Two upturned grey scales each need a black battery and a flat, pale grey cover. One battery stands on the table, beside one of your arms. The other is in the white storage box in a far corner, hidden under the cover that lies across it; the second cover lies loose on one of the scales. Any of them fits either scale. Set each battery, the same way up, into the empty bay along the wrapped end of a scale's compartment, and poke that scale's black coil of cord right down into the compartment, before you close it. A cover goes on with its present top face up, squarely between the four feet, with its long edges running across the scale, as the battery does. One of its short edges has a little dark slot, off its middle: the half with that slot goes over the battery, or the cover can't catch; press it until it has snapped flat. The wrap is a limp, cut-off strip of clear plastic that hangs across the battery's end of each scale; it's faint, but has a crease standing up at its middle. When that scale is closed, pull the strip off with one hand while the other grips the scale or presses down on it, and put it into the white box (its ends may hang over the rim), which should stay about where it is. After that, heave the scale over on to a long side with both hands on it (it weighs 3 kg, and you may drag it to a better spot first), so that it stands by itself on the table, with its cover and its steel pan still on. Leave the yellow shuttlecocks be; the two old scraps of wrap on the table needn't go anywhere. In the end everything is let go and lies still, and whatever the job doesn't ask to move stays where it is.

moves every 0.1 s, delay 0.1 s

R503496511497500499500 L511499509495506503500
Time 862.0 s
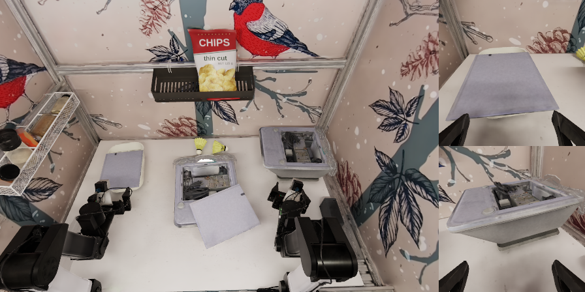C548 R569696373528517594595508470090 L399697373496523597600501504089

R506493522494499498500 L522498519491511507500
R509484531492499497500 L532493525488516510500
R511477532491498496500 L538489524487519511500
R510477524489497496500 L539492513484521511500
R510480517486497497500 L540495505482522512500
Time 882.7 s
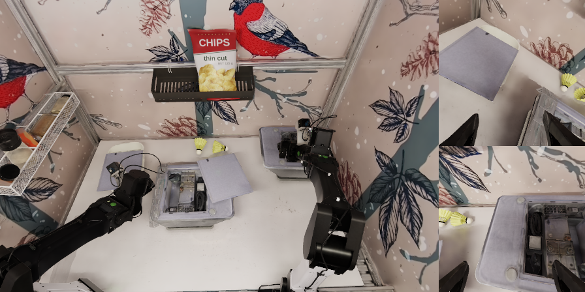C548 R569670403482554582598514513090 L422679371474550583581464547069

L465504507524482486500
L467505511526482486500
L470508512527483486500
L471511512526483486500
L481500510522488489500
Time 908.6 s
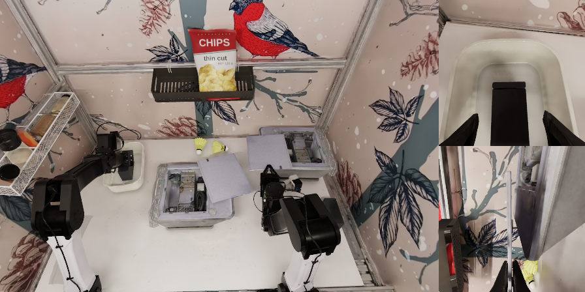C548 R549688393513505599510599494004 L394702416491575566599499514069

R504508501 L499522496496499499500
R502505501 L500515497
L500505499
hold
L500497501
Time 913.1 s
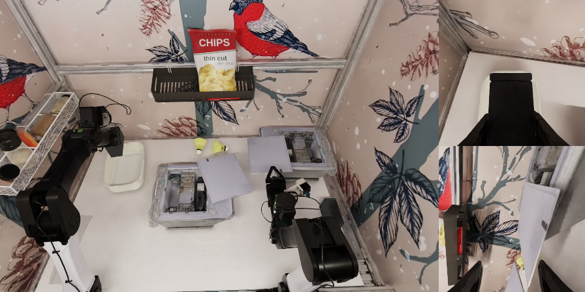C548 R551682381503502600524597498059 L393665416490571569599498516045

R494510497491488490500 L501533497490501499490
R496505496492487489500 L501537498490501499490
R495502496493487489500 L501535500491501500490
R495503497493487490500 L501532503493501500490
R494502498493487490500 L501530503493501500490
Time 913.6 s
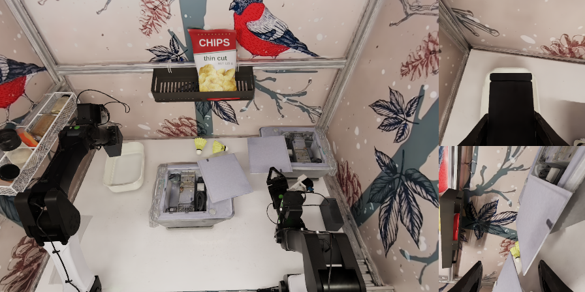C548 R551682379491508599536593496059 L393667415490574566599498516045

R495500500494488491500 L501525502495501500490
R495500501495491494500 L501516500497501500490
R496503502496494497500 L501505499
R497504502496496499500 L501496502
R499502503497497499500 L501494503
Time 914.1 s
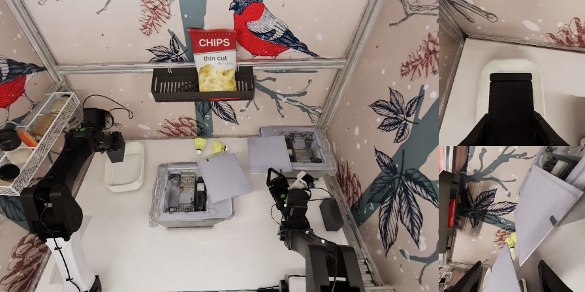C548 R549682378483513598542590495059 L393675415491578561599499516045

R500500503 L501494503
R501498503 L500495502
R500499502 L500495502
L500496501
L500497500
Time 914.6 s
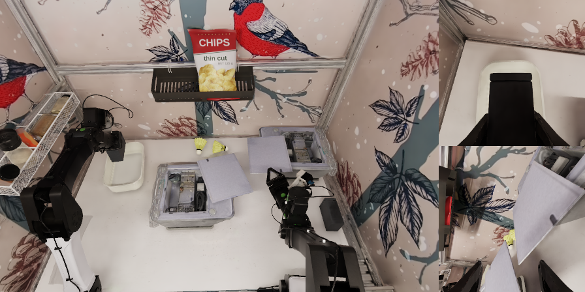C548 R549682378481515597543590495059 L393674415491577563599499515045

L500497500
L500497500
R497499501502496494485 L511493494500501499490
R493498502504492487485 L523488489501502498490
R490498503506489482491 L532483483501502496490
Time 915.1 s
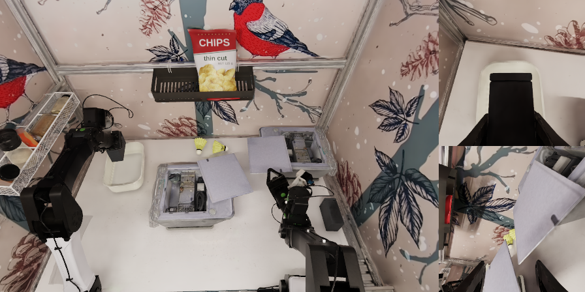C548 R549681379479514597547588497045 L394674415491577563599499515045

R487499503507487479500 L538479477501502495490
R487499503508486478500 L540474473502502495490
R486497502510485477500 L537473470502501495490
R487496501512485477500 L532476468500501494490
R487496500512485477500 L530480468499500494490
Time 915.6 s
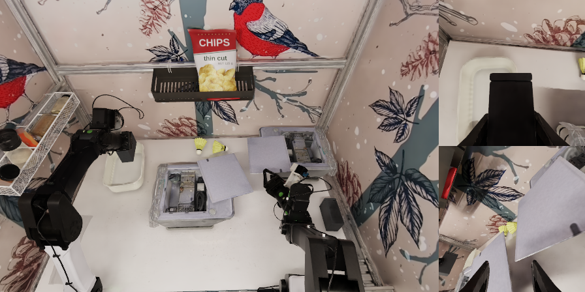C548 R545682380467514593567573512044 L409667409499576565599494508045

R487497500513485477500 L529485466498500494490
R487496500514484478500 L530489464497500495490
R488498500514484478500 L530490462497501495490
R489500499514485478500 L528489462497500495490
R489500498515485478500 L525489462498500495490
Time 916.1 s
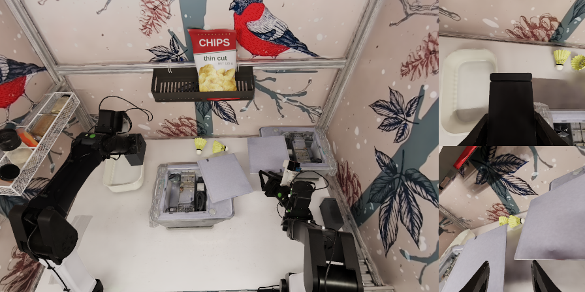C548 R542681380455513588580550534044 L422662399506575565599488504045

R489502498516485479500 L524490461498500494490
R490503499517486479500 L524494462497500494490
R491504499517486479500 L526497463497500494490
R492504498518486480500 L528502466497499496490
R493504498519487480500 L530506467496498497490
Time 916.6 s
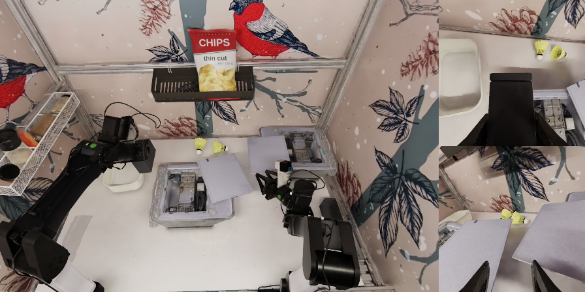C548 R540683380444511582582521554044 L433658387514575565598482499045

R494507497519487480500 L530509471497497498490
R494508496519487481500 L528512474497496498490
R495508496520487481500 L525514475498494498490
R495508495520487481500 L524512478500494498490
R494508495520487483500 L522509480502493498490
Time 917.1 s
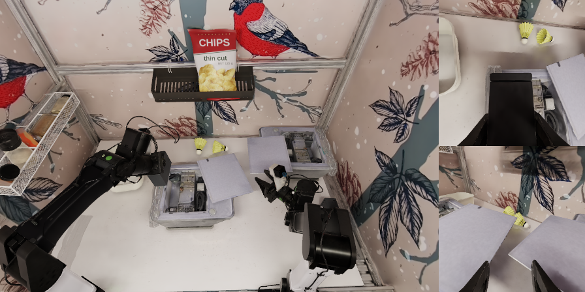C548 R539686380434509575574489566044 L448664376518577561598480497045

R494508495519488485500 L518506483503493498490
R494508495515490488500 L512503488503493498490
R494508495516490488500 L502499494503493499490
R495508496518489488500 L496497498503493500490
R495511497520487488500 L492496500503494501490
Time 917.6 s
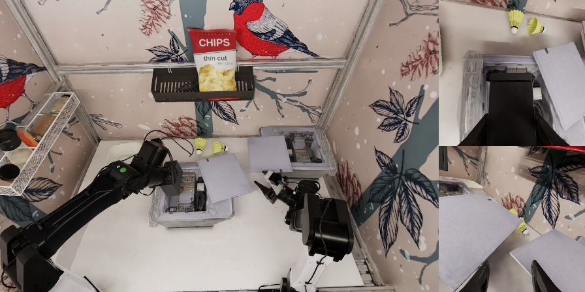C548 R538688380426505568561462569044 L457667371520577561597477497045

R494512496520487487500 L491496500503494501490
R493511495521486487500 L491497499502495501490
R492509495521486487500 L492498498501495501490
R493512496520486488500 L493498498501496501490
R493513495519487488500 L495499499
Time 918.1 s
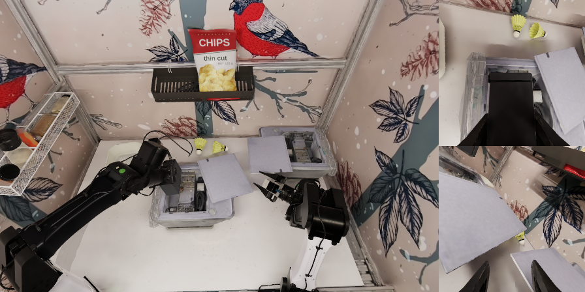C548 R536691381417501556542435563044 L455666371517575564597477501045

R494512494513490492500 L496502499
R494513494512490492500 L498503499
R495515495513490491500 L500503499
R496515496509492493500
R497515496502495496500
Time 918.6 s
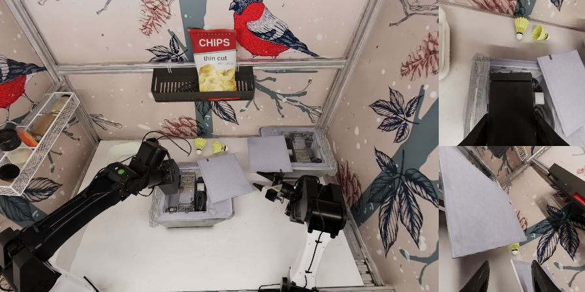C548 R535691381411501546526418550044 L454666371516575564597478502045

R497515495496497499500
R498514495494499501500
R498511496494499502500
R498510496494499502500
R498510497494500502500
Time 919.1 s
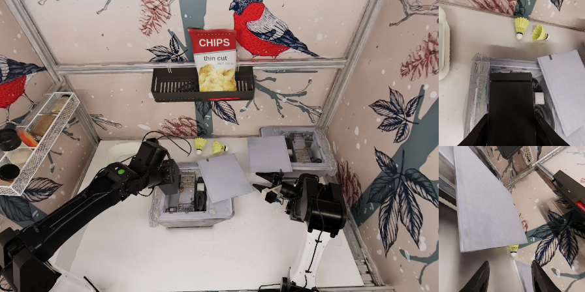C548 R535693381410502544521415548044 L454666371516575564597478502045

R499507497494500502500
R499506497495500502500
R499505498496500501500
R499503498
hold
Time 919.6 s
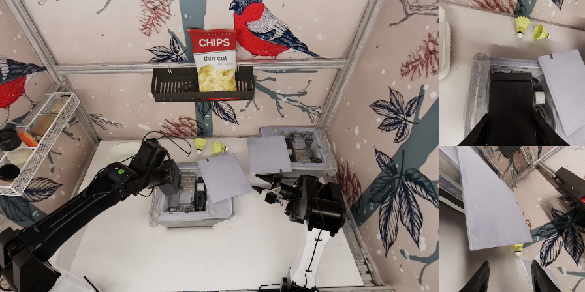C548 R534695380410503544522417552044 L454666371515575564598478503045

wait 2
R500498500
R500498500
R500498500
R500498500
R500497500
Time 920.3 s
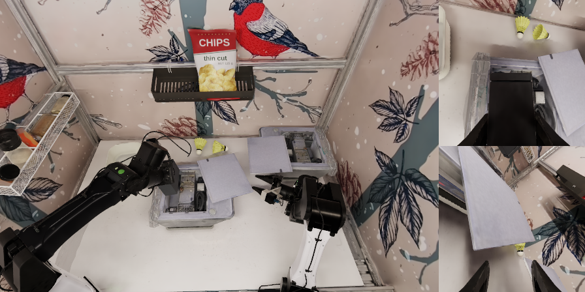C548 R534696380410503543522418553044 L454666371515575564598478503045

R500498501
R500498501
R500498501
R500498501
R500498501
R501498501
R501498501
R496497503508500497500 L501510501
R490497505515499493500 L501520501
R488497508522499490500 L502530501500500501490
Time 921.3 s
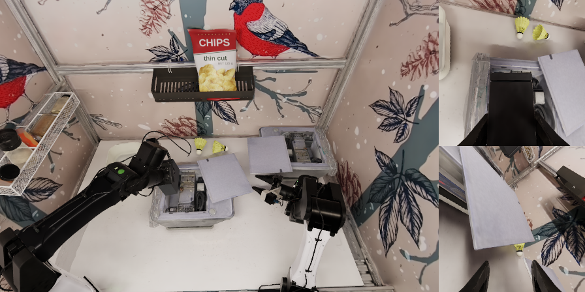C548 R534696380410503543521416550044 L454666371516575564597478503045

R484497510526499488500 L502538501
R484497512527499488500 L501539500
R485498512527500488500 L502536502501499501490
R485499512523501489500 L499525503
R485500512520501491500 L494516503
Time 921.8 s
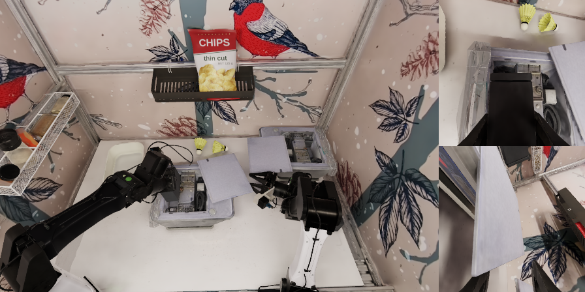C548 R528694382409503541508403524044 L454677370514577562598480503045

R484501513516501492500 L490509503502499501490
R484501514514501493500 L488506501
R489503511509501495500 L487506501502499502490
R494504508505502497500 L487508499
R498505506 L493510498501500504490
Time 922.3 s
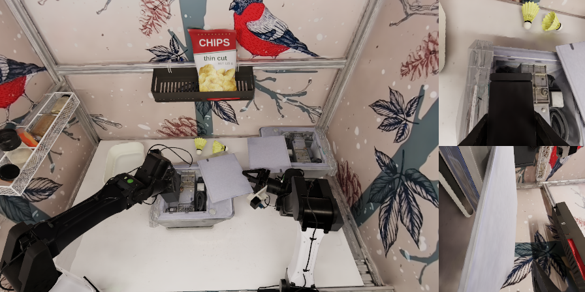C548 R523693385409503542499400505044 L453681371513577563598480503045

R499505505 L497511498501500506490
R498505504 L501514499502500509490
R498504503 L503520500501499513490
R498504503 L504526500500500513490
R498504502 L502525500500499511490
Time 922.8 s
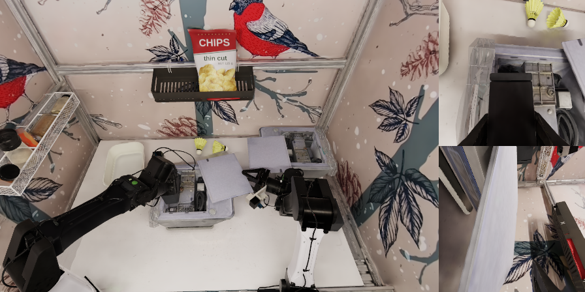C548 R523693386410503543498400503044 L454684371508577563599487503045

R499504502 L499518501501499508490
R500504501 L498510501503498505490
R500502500 L498510501502498505490
L498513501502499505490
L499517500501499505490
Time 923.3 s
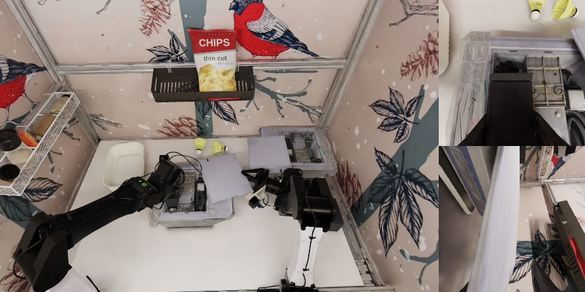C548 R522694386410504543498400504044 L455689371502578563600495503045

L499517499501499505490
L500518498500499505490
L499517497500499504490
L499515497
L498512497
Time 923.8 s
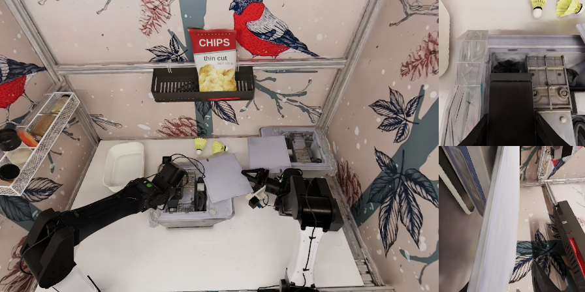C548 R522694386410504543498400504044 L455691372499577563600499502045

L498511496
L498511497
L498511497
L498510497
L498508497
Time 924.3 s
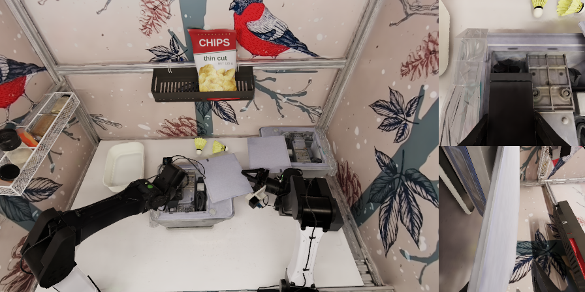C548 R522694386410504543498400504044 L455692372499577564600499503045

L498505498
L498502499
L498501499
L498501499
R500500500500500500460 L498501499500500501514
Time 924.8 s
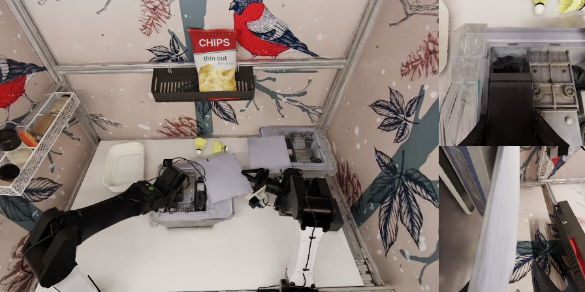C548 R522694386410504543498400504044 L455694372498577564600499503045

R500500500500500500460 L498501499500500501510
R500500500500500500479 L498501499500500501509
R500503499498500501496 L494508493495500503500
R500504499497500501500 L493511489492501503500
R500505499496500501500 L493512488492501504500
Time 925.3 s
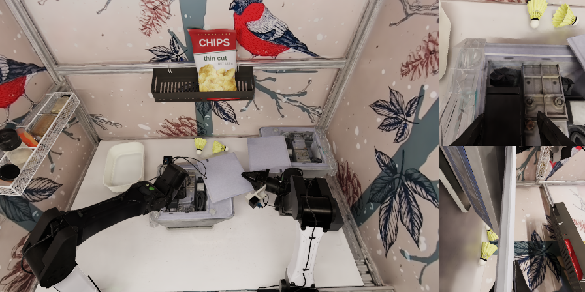C548 R522692386410502543498400500004 L457691374499573569600497504055

R500506499496500500497 L494511489492501503500
R500506499496500500497 L496509490494502502500
R500496498497500500497 L498490493495501501500
R500486497497500500497 L500472494496501501500
R499478496497500500497 L499456497
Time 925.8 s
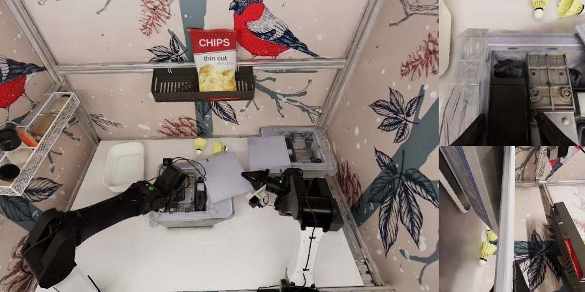C548 R522692386410503543498400502004 L456691372498576565600500504055

R498470495 L498447499
R495469494 L482460497
R492466493504501499497 L467476495497501502500
R490466492506502498497 L457489496496500503500
R485470490508504496497 L454495496496501503500
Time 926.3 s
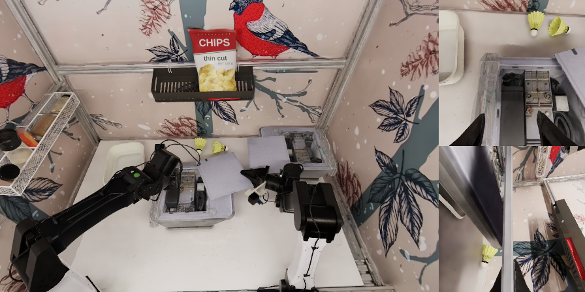C548 R520686384410506543498401511004 L449672373499575566600496506055

R481473488510506495497 L457501493496503503500
R478475488511507494497 L457505492496504503500
R485478493511507495497 L471505494497505503500
R487477495511508495497 L472504493498505502500
R486477494512509495497 L470504491499505502500
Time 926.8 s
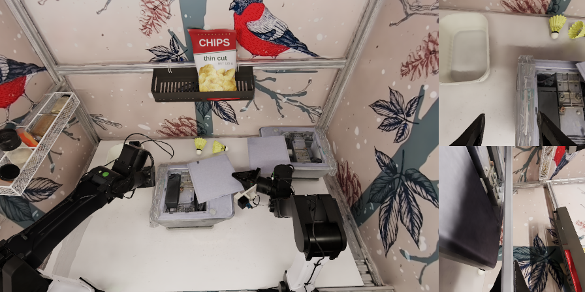C548 R512683379412511547493401511004 L433669371497576565600497507055

R481475490512509494497 L461504489500504502500
R486474494513507496497 L472501494501504502500
R483472494513509495497 L489501499501505501500
R478473491513511494497 L501504503500505501500
R481473491513509495497 L503507504499504501500
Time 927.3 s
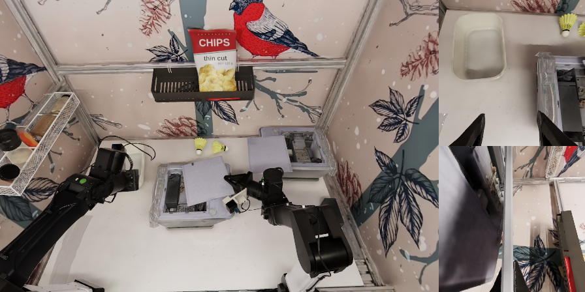C548 R502682374418518554485402510004 L422668367498576565600498506055

R482470492514509496497 L503507504499503501500
R487471497514511496497 L502507504
R486471496513512496497 L502507504
R490470497513508499497 L501506504
R495469501513508500497 L501506503
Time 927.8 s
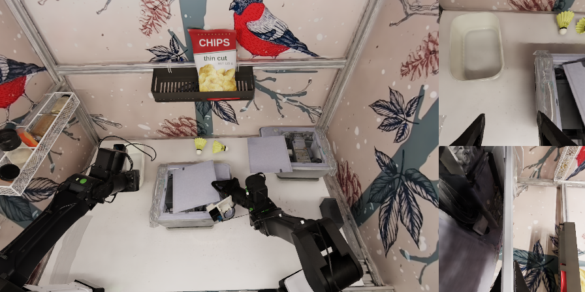C548 R492681368423524559476403508004 L423669367499577564600499503055

R497470502513508501497 L500504503
R493468499513507501497 L500501502
R492466499513505502497
R495465501513505503497
R496464502513505503497
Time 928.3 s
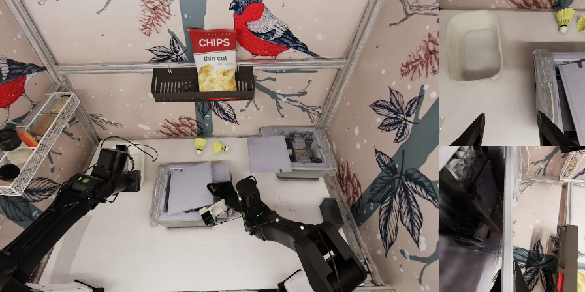C548 R490681367427527563472404508004 L423670368499577564600499502055

R495464501513504503497
R494464501513504503497
R495465502512503504497
R497466503511502505497
R499466504511502505497
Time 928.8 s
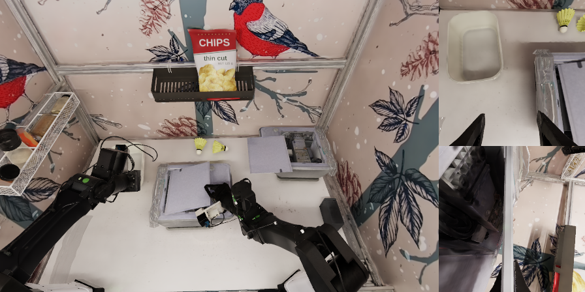C548 R488681365431527567469405507004 L423670368499577564600499503055

R499466504511501505497
R498466504511501506497
R498466504511500506497
R498467504510500506497
R498469504509500506497
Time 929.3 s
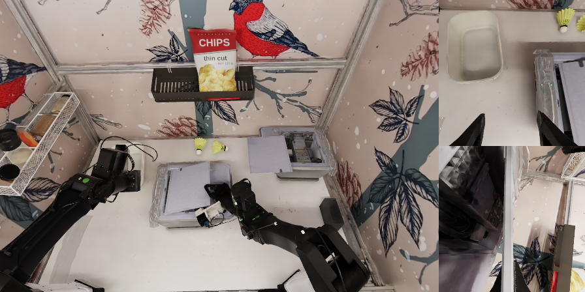C548 R488679365431526568469405505004 L423670368499577564600499503055

R498473504508500505497
R498481503506500504497
R499491501503500502497
R499497500
R500500500
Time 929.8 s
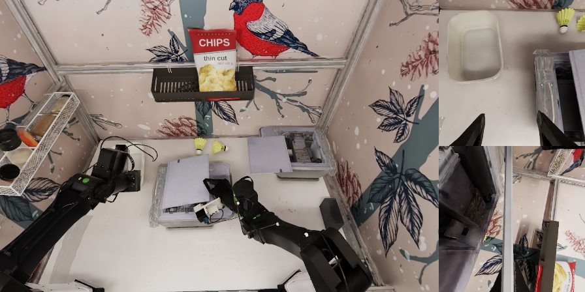C548 R487672366430518569473404498004 L423670368499577564600499503055

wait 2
R497510500
R496517500
R495523500
R497527500
R499530498497501498497
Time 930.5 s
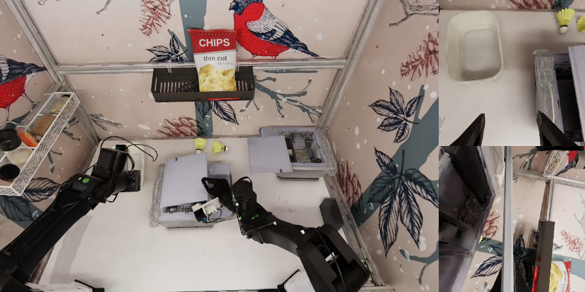C548 R486673367429515569475403496004 L423670368499577564600499503055

R500529498497501498497
R500529498497501498497
R501528498497501498497
R501527498497501498497
R500526497497500498497
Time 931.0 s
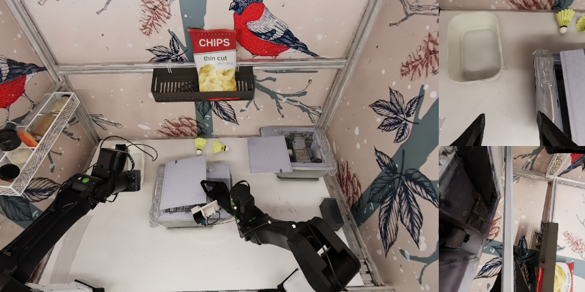C548 R485676367430514570476403495004 L423670368499577564600499503055

R499524497496500498497
R498523497496500498497
R499522497496501497497
R501521497495501497497
R502521498495501497497
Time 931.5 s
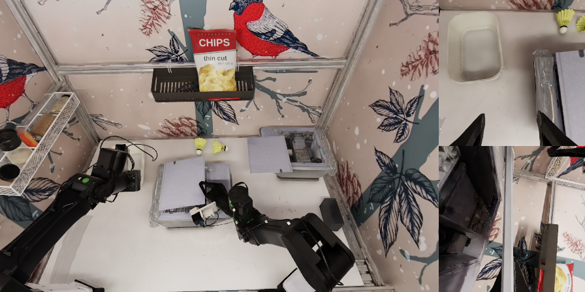C548 R483677367429513569476403494004 L423670368499577564600499503055

R503520498495501497497
R503520498495501497497
R503521498495501497497
R503520498495500497497
R502516498496500498497
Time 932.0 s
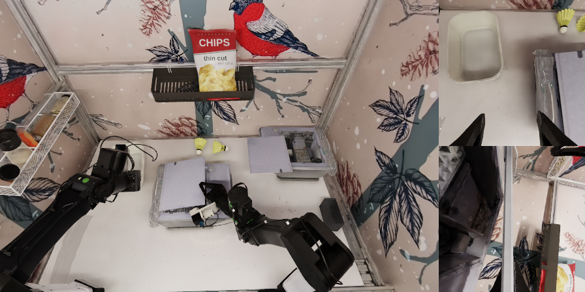C548 R484681366430516570474403496004 L423670368499577564600499503055

R501507499
R501503499
R501503499
R501503499
R500503500
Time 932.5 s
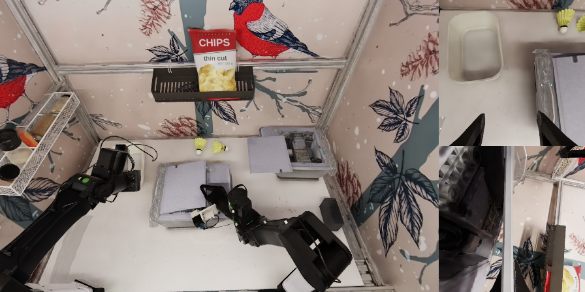C548 R484682366430517570474403497004 L423670368499577564600499503055

R500502500
R500502500
R500502500
R501502500
R500502500
R500502500
R501502500
hold
R500502500
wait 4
R500502500500500500539
R500502500500500500539
R500501500500500500525
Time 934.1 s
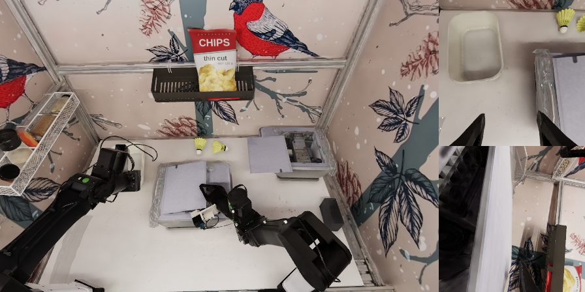C548 R484683366430517569474403498041 L423670368499577564600499503055

hold
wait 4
R509500500
R518500501
R524500500
R528500500
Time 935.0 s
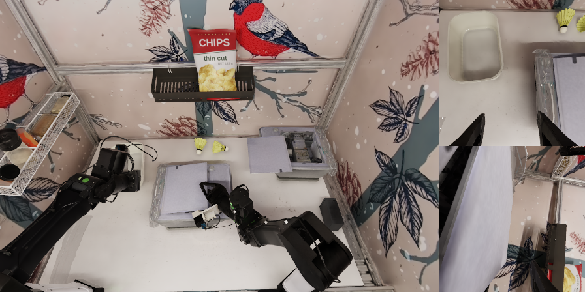C548 R487683367431517570474403499042 L423670368499577564600499503055

R518490498495500502500
R510485496488502505500
R504481496482504508500
R501479498479506509500
R500481500477507510500
